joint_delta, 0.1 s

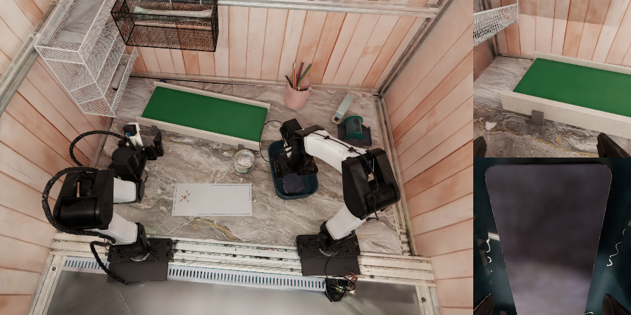R joints 20 93 55 -53 1 14, 245 -215 43, -2 -1 -100, 12 -99 0, 93. L joints 3 89 14 63 6 -3, 375 305 118, 97 -6 -22, -5 -100 7, 93. Camera -151 0 942, 46 -2 -89, -3 -100 0

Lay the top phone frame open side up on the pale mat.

R497503486527498498500
